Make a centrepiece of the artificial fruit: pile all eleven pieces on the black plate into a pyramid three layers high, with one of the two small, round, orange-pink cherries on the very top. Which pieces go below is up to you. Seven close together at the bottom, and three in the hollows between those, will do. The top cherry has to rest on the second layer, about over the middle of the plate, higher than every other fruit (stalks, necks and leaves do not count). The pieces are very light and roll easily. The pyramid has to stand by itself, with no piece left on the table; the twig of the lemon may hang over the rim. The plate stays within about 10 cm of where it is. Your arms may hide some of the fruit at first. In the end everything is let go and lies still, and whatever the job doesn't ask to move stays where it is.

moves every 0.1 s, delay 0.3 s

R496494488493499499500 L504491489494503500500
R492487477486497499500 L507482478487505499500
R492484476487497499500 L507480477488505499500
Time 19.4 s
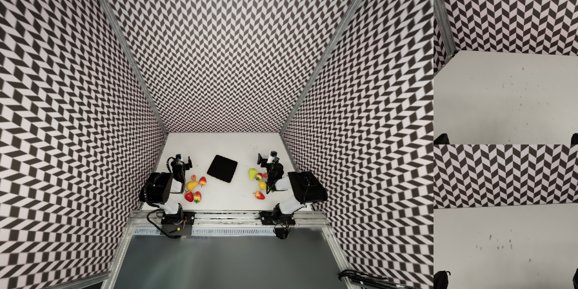C551 R590687378502511599600504498092 L435692376488517598599501512092

R488491472481496498500 L510489472481507499500
R486509471472496497500 L512508471471509500500
R488511474474496497500 L511515473471508500500
R489503470475496497500 L511503468473508500500
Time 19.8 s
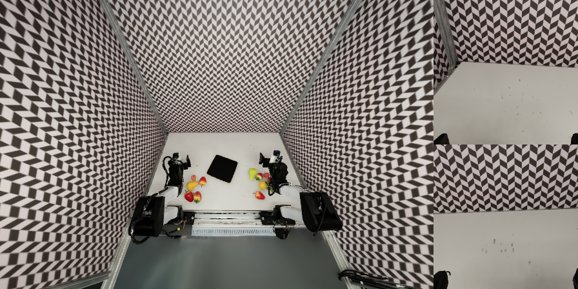C551 R589677372501514599600504499092 L436680371490515598599501510092

R491505466472497496500 L512505464471509500500
R491504470476497496500 L510505467475508500500
R491496466477497496500 L511497464476509500500
R492497462475498496500 L512498461474509500500
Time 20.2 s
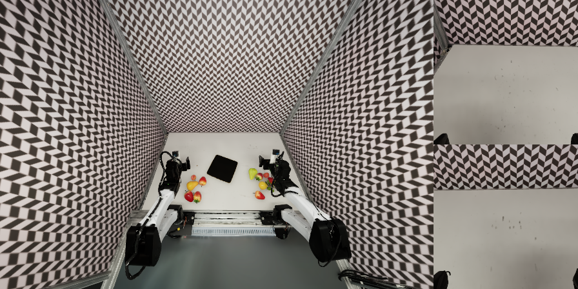C551 R584676364496533594600503503092 L439676364497534594600501503092

R493497467479498497500 L510497466478508501500
R493492464479499497500 L510493463478508501500
R494493459476499497500 L511495460476508502500
R491488454473499496500 L512491456473508503500
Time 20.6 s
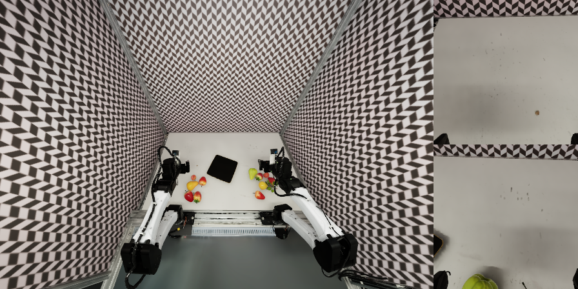C551 R580673356493552585600501508092 L442672355503553585600501496092

R492486453472500496500 L514489455472508503500
R498496463478501496500 L509499464478506503500
R501501463479502496500 L506504464478504504500
R502501464480502496500 L504504464479503503500
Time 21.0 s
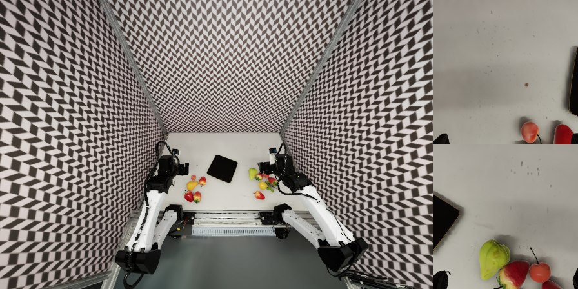C551 R577668347491566574599500512092 L444667347506565575600501491092

R497494467482501497500 L504495467481503503500
R500492476488502498500 L501493476487501502500
R502495478489502498500 L500497477488500502500
R502495480490502497500 L500499478489500502500
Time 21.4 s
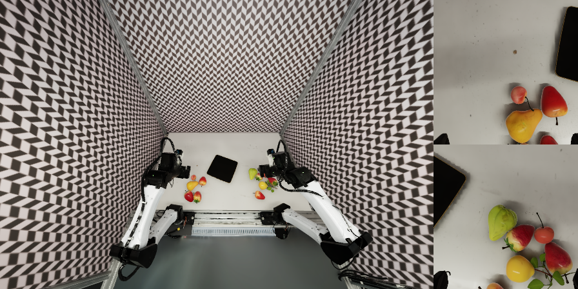C551 R573666337492582556599500514092 L448665338510581557598500483092

R500493482491501498500 L501496480490501502500
R499492484493501498500 L500495483492500502500
R501493485494501499500 L500495484493500502500
R501493486494501499500 L500496485493500502500
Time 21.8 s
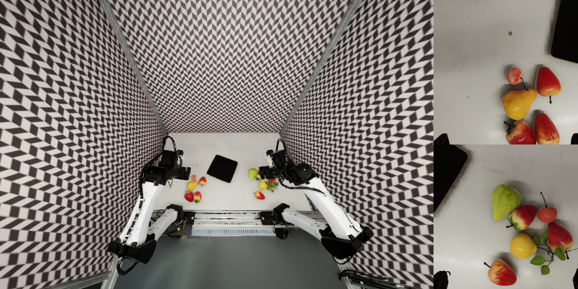C551 R573665332493588548599500514092 L449664334509587549598500481092

R501493487494501499500 L500495486493500502500
R499493487494501499500 L499495487494500502500
R499494489496500499500 L498496489495499501500
R500495492 L498497491497499501500
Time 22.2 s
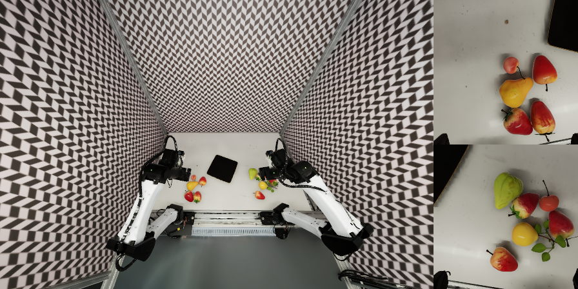C551 R572663328494591541599500514092 L450663330509590542598500479092

R501496494 L498498493
R501495496 L498497494
R501495497 L498497495
R501495497 L498497495
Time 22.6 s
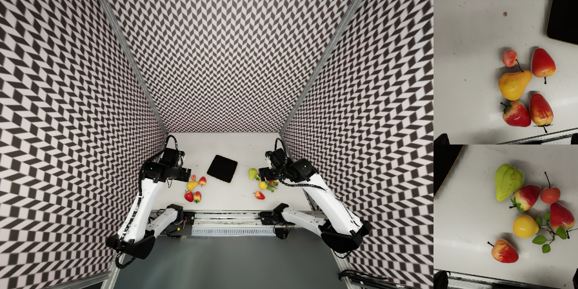C551 R571663326495593537599500515092 L450662328509592538598500479092

R500495498 L499497496
R500497498 L499498497
L500499498
hold
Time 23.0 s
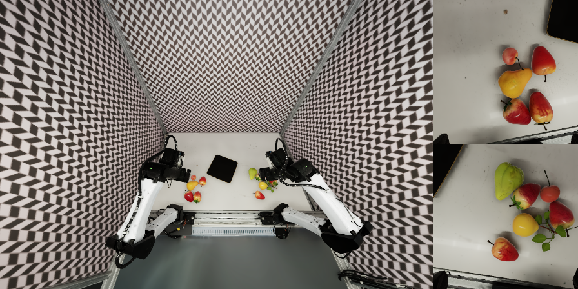C551 R571662326495593537599500514092 L450662328508592538598500479092

hold
hold
hold
hold
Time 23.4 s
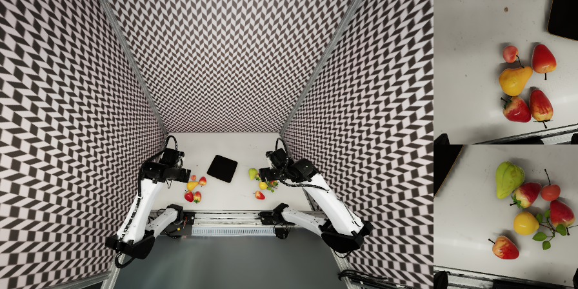C551 R571662325495593537599500514092 L449662327508593537598500480092

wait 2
R510511504497497499495 L508511504496498500495
R520521508493495498495 L517522507492496500495
R527531510489492497494 L523531510489494500494
R525537510487487497494 L524539513487491501494
R521538511487483497494 L524540515487489501494
R520537511488481498494 L524538515489488501494
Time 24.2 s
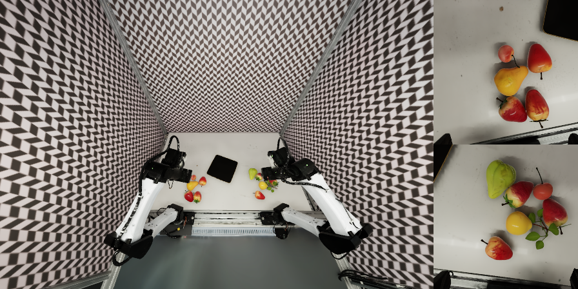C551 R575663326497593536599499512087 L452662326508593537598499479088

R521537512488481499494 L524535514490488500494
R522536512489482500494 L524536513490488501494
R521535511489483501494 L522535511489489501494
R513527507492485502494 L516528507492492501494
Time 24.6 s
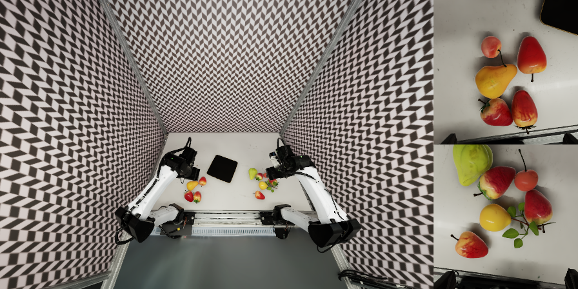C551 R586675330501598520598495519078 L461675330504598520599499486079

R510523506494487502494 L514525505493493500494
R509521504494489502494 L513522502493494500495
R510521503493491502500 L512522501492495500500
R509521501493492502500 L511521500492495500500
